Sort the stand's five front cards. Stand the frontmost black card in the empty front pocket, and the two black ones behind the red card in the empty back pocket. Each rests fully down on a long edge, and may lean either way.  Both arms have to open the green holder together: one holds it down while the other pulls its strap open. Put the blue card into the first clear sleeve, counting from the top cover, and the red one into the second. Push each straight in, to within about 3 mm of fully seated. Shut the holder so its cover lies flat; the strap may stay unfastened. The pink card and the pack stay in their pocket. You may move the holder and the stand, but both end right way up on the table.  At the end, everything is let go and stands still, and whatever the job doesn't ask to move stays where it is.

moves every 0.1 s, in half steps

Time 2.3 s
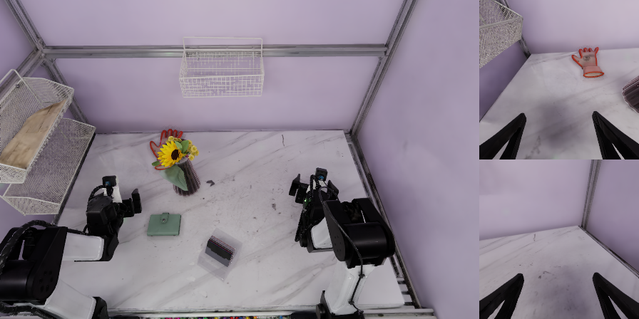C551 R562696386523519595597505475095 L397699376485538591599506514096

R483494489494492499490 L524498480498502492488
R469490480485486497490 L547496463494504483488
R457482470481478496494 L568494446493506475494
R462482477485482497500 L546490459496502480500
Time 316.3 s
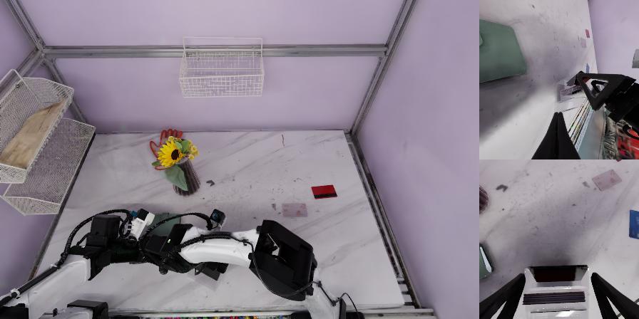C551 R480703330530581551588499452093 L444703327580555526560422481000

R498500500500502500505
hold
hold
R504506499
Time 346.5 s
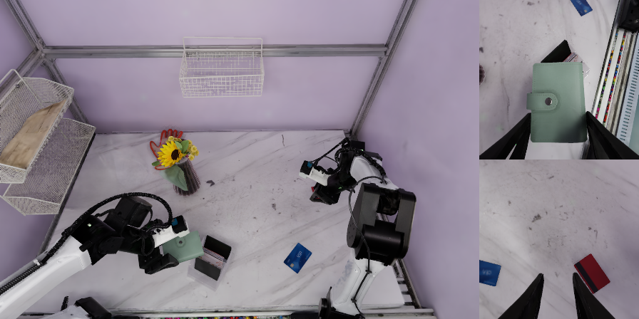C551 R559702373458588521547502588038 L453689321550585514536494407076

L580480548511452496500
L586472555515450493500
L592460564520450489500
L592452566522452487500
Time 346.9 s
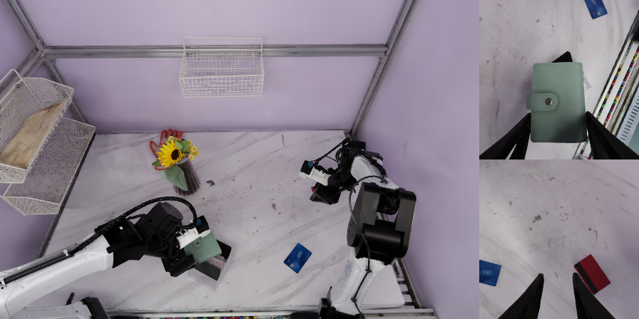C551 R559702373457588521546502589038 L465693321543588519549495413076

L590454577521454485500
L588458583519456484500
L584460584519462484500
L584462586519464484500
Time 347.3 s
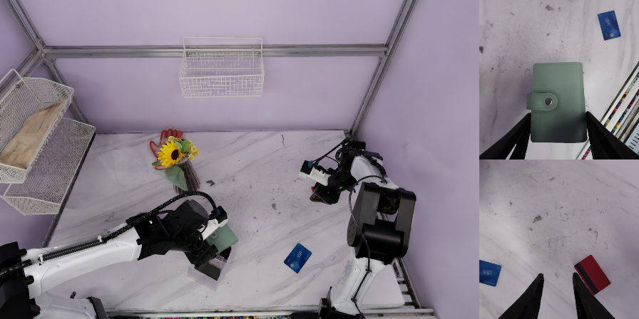C551 R559702373456588520546502589038 L476694328538588526561497421076

L587460588519466484500
L584460586519468484500
L586462586519470486500
L584466584517470486500
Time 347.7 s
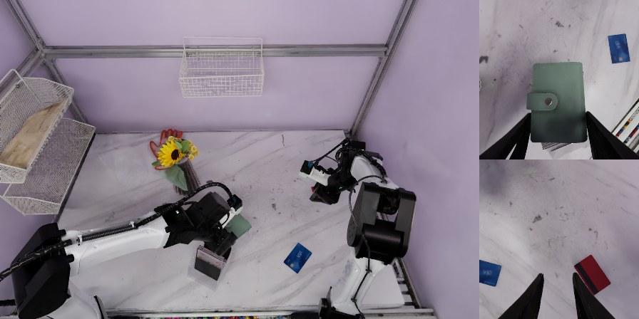C551 R559702373456588520546502589038 L487695337535588532570498428076

L581466583517472486500
L581468583518470488500
L581470583518470488500
L578470577516470488500
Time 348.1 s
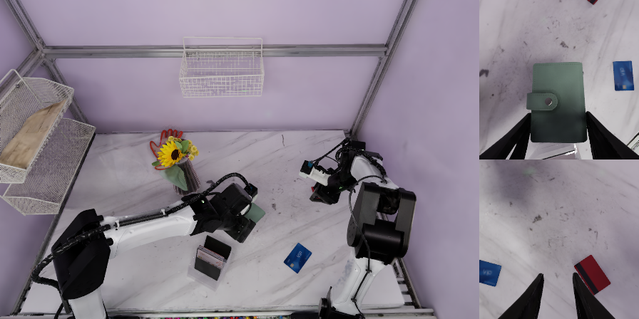C551 R559702373456588520546502589038 L499697347533587537576498435076

L567486575514472491500
L561500573513472493500
L552504569513476493500
L547516568513478495500
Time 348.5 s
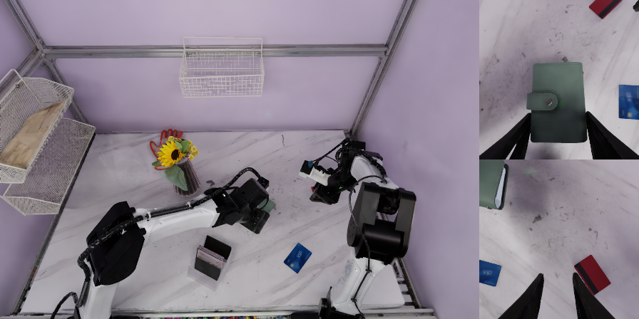C551 R559702373456588520546502589038 L508702355530587540581498442076

L545520568513478493500
L546520570515478493500
L544522570515478493500
L541516569516480490500
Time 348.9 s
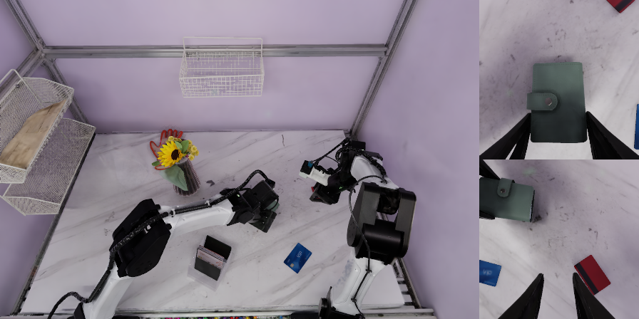C551 R559702373456588520546502589038 L514712360526588540584500446076

L541508567516480490500
L531494559516482488500
L524490554516484488500
L516488548516486490500
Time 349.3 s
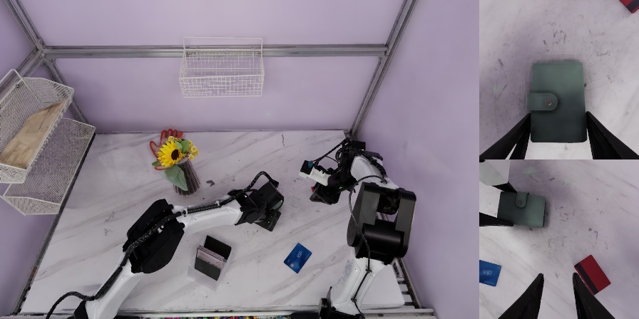C551 R559702373456588520546502589038 L517717363526587541586499448076

L514494546516488490500
L512496545517488492500
L509498541515488493500
L506500538513488495500
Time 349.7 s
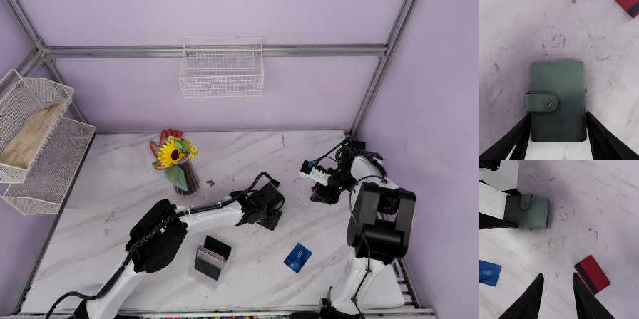C551 R559702373456588520546502589038 L519719365527586543586498449076

L504504536513488495500
L501506534513488495500
L501508534511488496500
L499512531512488497500
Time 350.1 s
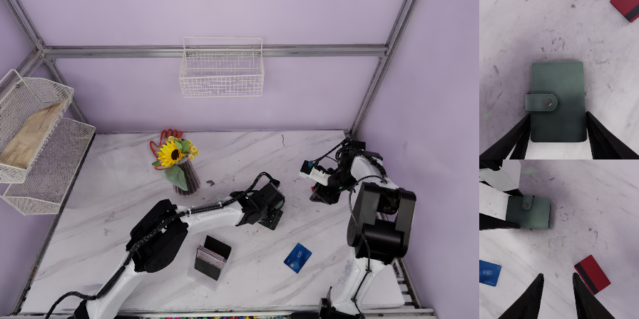C551 R559702373456588520546502589038 L520719366528585544586498449076

L496512529510488498500
L496512529510488498500
L496512528510490498500
L496512528508490500500
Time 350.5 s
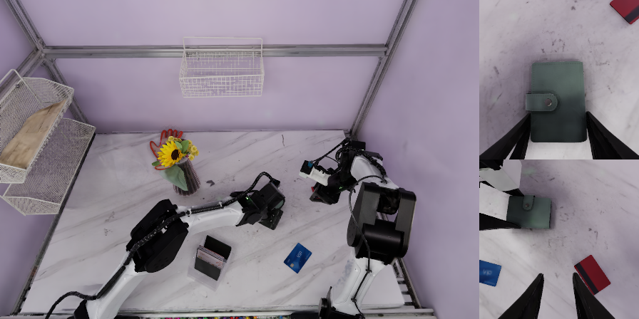C551 R559702373456588520546502589038 L520719366528585545586498449076

L493512526508490500500
L493512526508490500500
L493510524508490500500
L492510518504492501500
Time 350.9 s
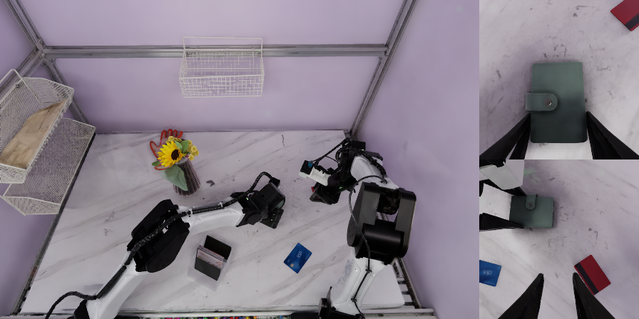C551 R559702373456588520546502589038 L521719368529583548587498451076

L490510512502494502500
L490510508
L489510506
L487512507
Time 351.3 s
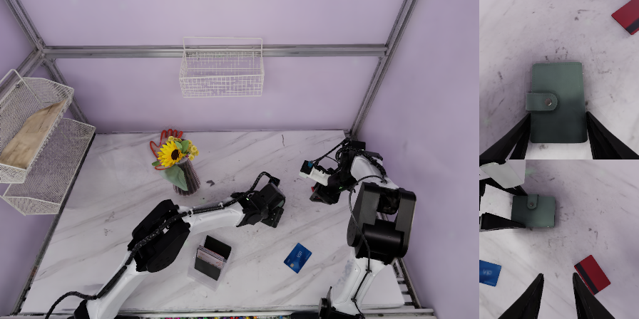C551 R559702373456588520546502589038 L521719369529582549588498452076

L487512505
L489510504
L489510504
L489510504
L488510503
L488510503
L488510503
L490510502
L490510502
L490510502
L490510500
L490510500
L492508502499498504514
L494506501
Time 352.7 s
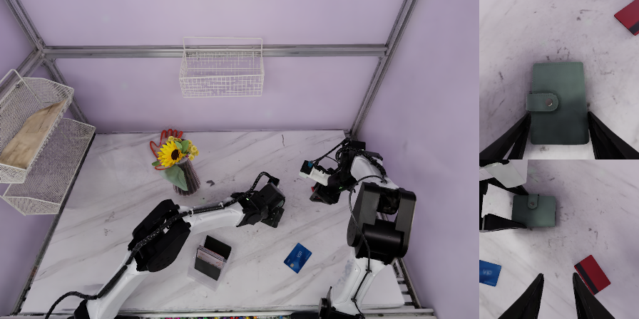C551 R559702373456588520546502589038 L520720370528582550588499453085

L498500500499498504511
L506490490
L507466486
L506442482497504503500
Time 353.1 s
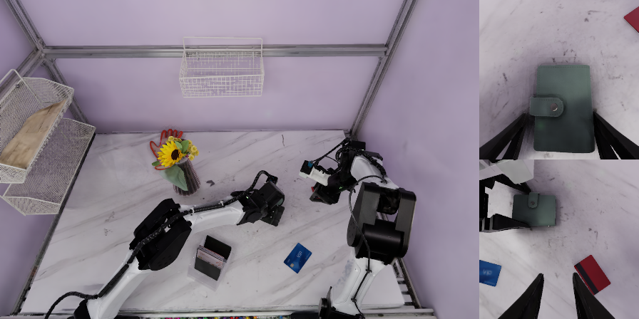C551 R559702373456588520546502589038 L519720371526583550589499455091

L504430483493500495495
L507420484491494486495
L509416484488486472489
L511412483486480462491
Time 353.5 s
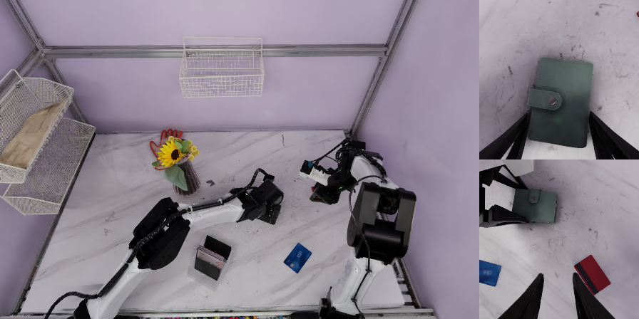C551 R559702373456588520546502589038 L517720371523585547592496461082

L510410479484476454486
L515410476483474450489
L522408477482474447481
L526408478484474444481
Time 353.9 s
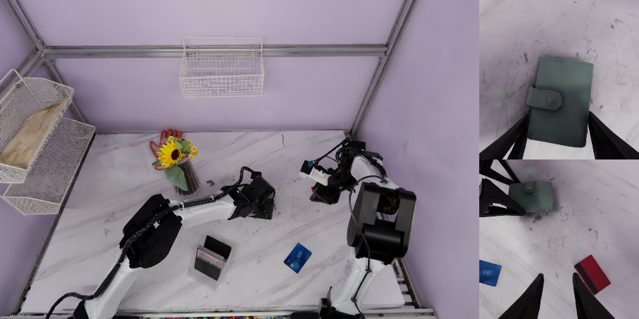C551 R559702373456588520546502589038 L513718370528586544596479479080

L526408478483474442472
L527408476483474442472
R470502502 L530408477483474442464
R440502505502502500500 L530408477484476444464
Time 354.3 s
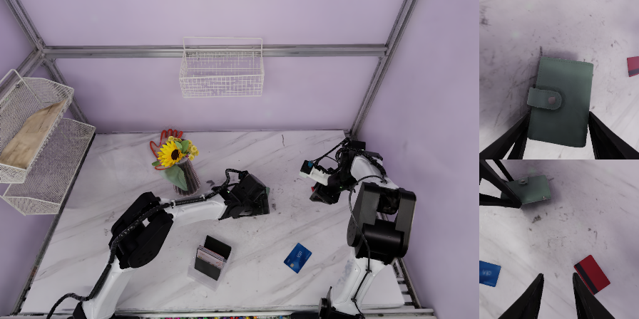C551 R558702373457588521547502588038 L511716370536583542592460499080

R442502504 L532412479490484453464
R427500502502504502500 L532412477490486453490
R426488510504508501500 L532410477490484453490
R442484508506508501500 L532412477491490459490
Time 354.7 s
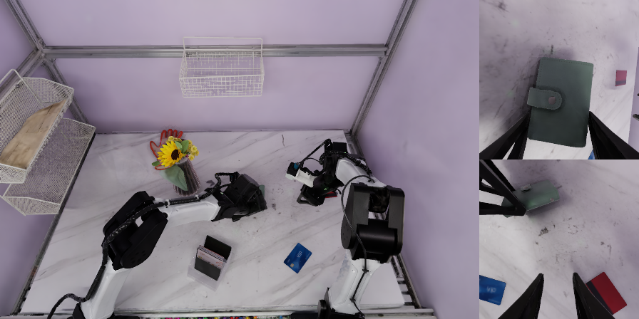C551 R547705373456588518547505588038 L509715369542580542584448515080

R431482511509508502500 L532414477491488457490
R426482510509508502500 L530414477490486453490
R440482507506508501500 L528416478491488459490
R435486510507506503495 L529430483489486457490
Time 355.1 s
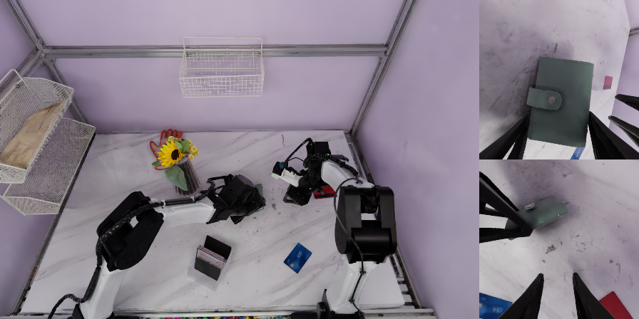C551 R536705374455587519547505588037 L510714369548577542574439526080

R439490509509508502495 L532444487489486457490
R452492506508508500500 L530448485492490463490
R454500506506506501500 L528462488490490465490
R463502510508506500500 L526474488489488468490
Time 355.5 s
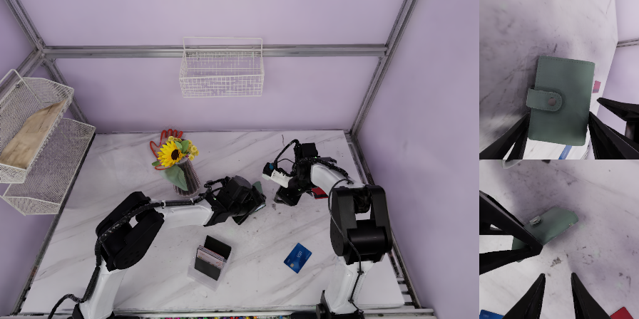C551 R529707374456587520549505587034 L512713370555571545562430534080

R469504509508504500500 L524480489487490470490
R470510504506502501500 L522484487489494476490
R474510504 L521488485490498482490
R477512505 L519492484491500486490
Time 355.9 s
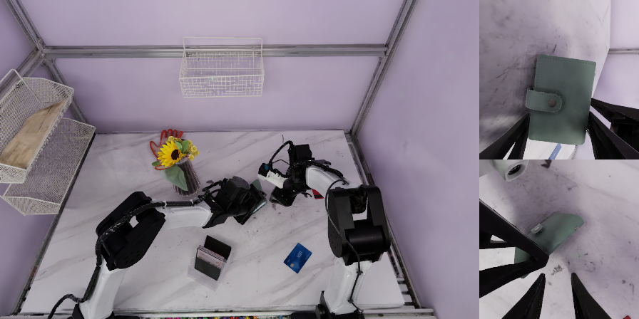C551 R526708375456587523550503586034 L513712371558566547553425540080

R478516503 L517494482491502488490
R480518500 L514496481492502490490
R479520498 L512496479492504493490
R479520498 L512496479493504495490
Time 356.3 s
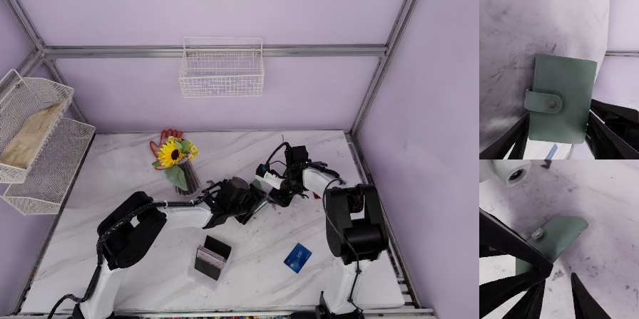C551 R524710376456587524551502586034 L514712372560565547549424542080

R482518500 L509496477493506497490
R481516496 L509498477493506497490
R480512494 L509496477493506497490
R482510492 L508498480493506497490
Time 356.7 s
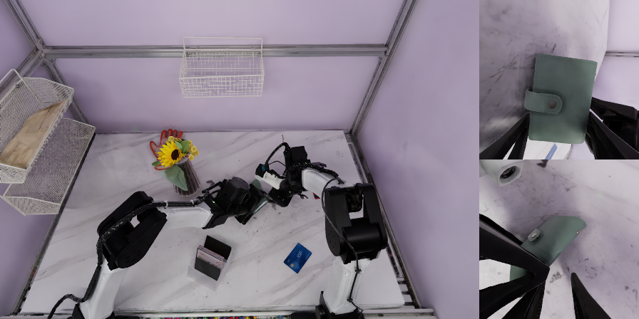C551 R524711377457587525552501586034 L514712372560564547549424542080

R482510492 L508498480494504499490
R482510492 L508498480494504499490
R482508492 L506498480494504499490
R481508490 L503498485494504499490
